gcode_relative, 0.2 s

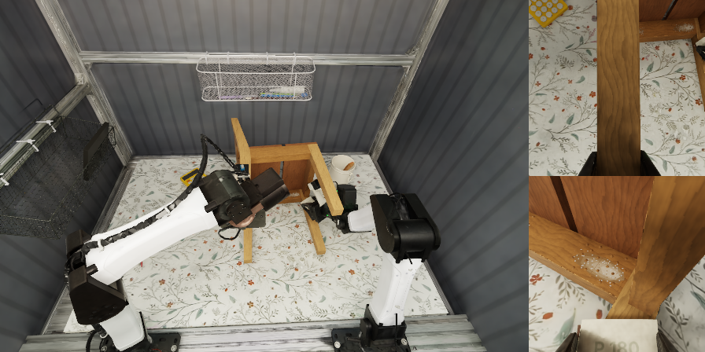R 454 -205 41, 70 51 -51, 59 -81 0, 54. L 253 28 262, 55 1 -83, 2 -100 0, 28. Camera -121 -5 805, 68 -3 -73, -2 -100 2

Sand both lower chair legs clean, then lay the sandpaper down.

T1 G91 G1 X-16.0 Y0.7 Z-4.0 A0.4 B1.3 C0.5 S50.1
T2 G91 G1 X0.0 Y0.0 Z0.0 A0.0 B0.0 C0.0 S19.0
